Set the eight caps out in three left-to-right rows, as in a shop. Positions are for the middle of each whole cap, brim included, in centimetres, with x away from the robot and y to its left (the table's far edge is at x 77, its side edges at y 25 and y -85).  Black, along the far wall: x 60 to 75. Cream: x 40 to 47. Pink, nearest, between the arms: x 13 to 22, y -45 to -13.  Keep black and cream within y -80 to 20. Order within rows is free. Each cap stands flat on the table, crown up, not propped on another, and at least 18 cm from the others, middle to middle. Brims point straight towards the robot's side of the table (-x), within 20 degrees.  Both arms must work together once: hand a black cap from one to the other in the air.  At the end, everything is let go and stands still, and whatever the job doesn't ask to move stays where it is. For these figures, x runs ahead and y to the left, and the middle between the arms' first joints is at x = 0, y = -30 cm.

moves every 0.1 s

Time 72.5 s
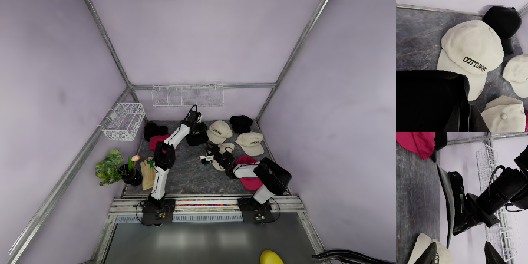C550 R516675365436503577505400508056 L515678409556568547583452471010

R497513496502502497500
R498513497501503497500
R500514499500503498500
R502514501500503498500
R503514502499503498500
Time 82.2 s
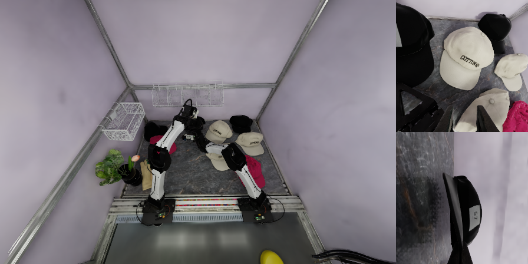C550 R491695417468527591497404527005 L506663405555569548584453473033

R505521505497503497496 L451508508500496509540
R505520505498503498496 L450509505501497510540
R504519505498502498496 L465507500501499509525
R504520505498502497496 L466504497501499509516
R504518505498502498496 L463501496502499509500
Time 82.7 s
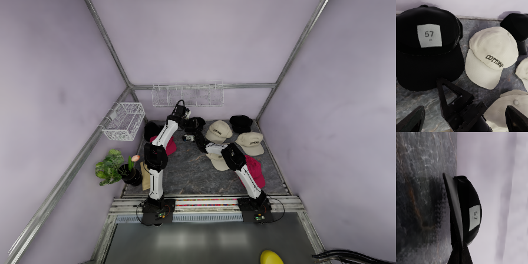C550 R491696418469528591497404528005 L490669408546574549589460478087

R504518505498502498496 L456504494502499511500
R504517504499502498496 L462502496502499509500
R504521504495502497532 L462503496502499510500
R504526503491502495532 L462506495502499510500
R505531503487502494522 L457509493501499511500
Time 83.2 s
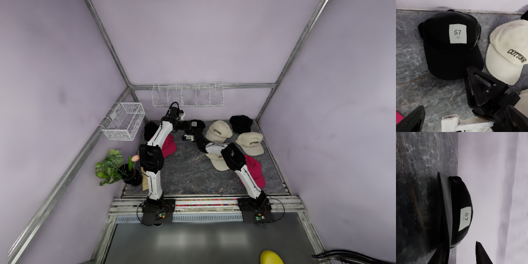C550 R491697418469529591497405530035 L476674406537579549593469481087

R505532502487502494500 L464504496502499509500
R506539500484501492500 L464502498503499509500
R506545499482501491500 L463504497503500510500
R506548498480501490500 L458507495503500511500
R507545497483500492500 L465503498503499509500
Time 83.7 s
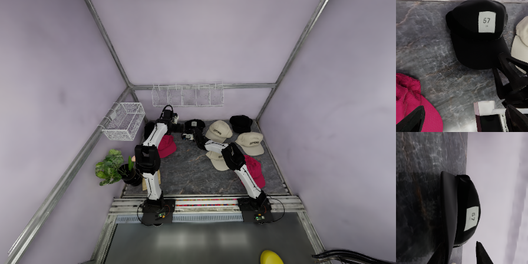C550 R491699419471539587495408540036 L461680404527583549596478484087

R508546495482500491500 L464503498503499510500
R508547495481500491500 L465504498503500510500
R506547496480500491500 L459508496503500511500
R506542495483500492500 L465505497503499509500
R509539490486500492500 L465507498503499510500
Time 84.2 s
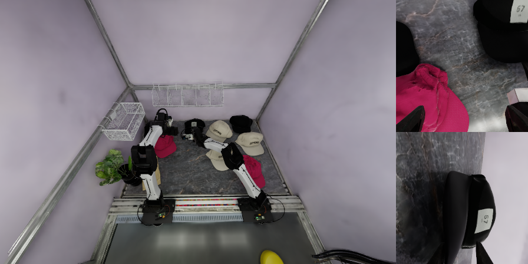C550 R491704419473551582492414551036 L448686403518585549598487487087

R511536485488500493500 L466508499503500510500
R511532484491500494500 L461512498503500511500
R510529485492500494500 L467507499503500509500
R510513478494499496500 L475511500503500508500
R510496474496500498500 L484512501503501506500
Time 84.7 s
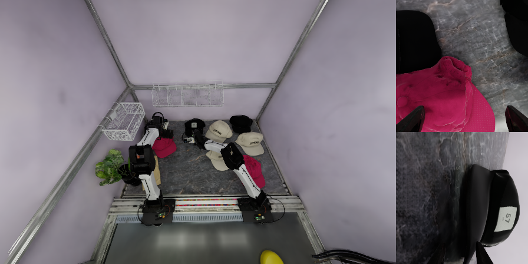C550 R495713414476559578488419557036 L437693401510587549599496488087

R510489474497500498500 L488513501503501505500
R505484477 L490506502503501504500
R501485479 L492499504503500503500
R503491480 L493495504503500503500
R505494483 L495496502
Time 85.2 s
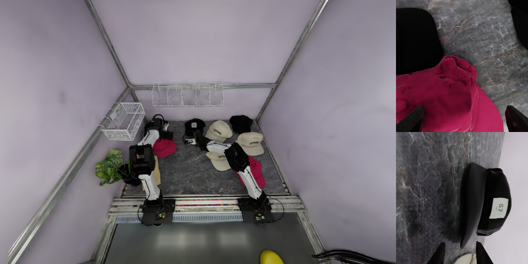C550 R497707407475559577488419558036 L436696401508586551599498487087

R505496486 L495497500
R505495487 L495497499
R504495487 L496497499
R504495486 L497497499
R503495487 L498497500
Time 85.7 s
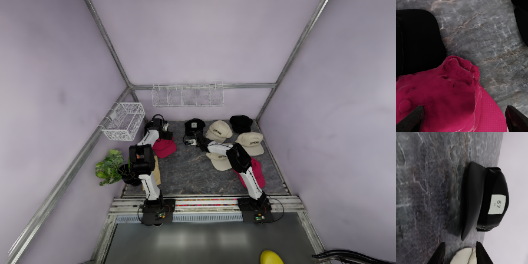C550 R498705404475559577488419558036 L435696401507586551599500487087

R503497489 L499497499
R503499492 L500498500
R503501493
R503502493
R503502494
R503502494
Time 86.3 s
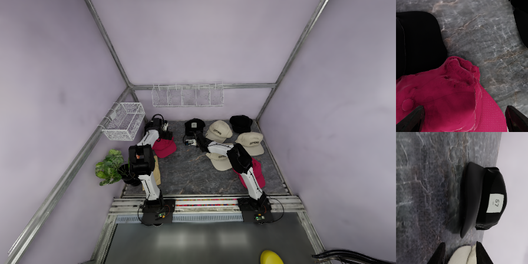C550 R498704403475559577488419558036 L435695402506585552599501487087

R502502494
R502502495
R502503496
R502503498
R502503499
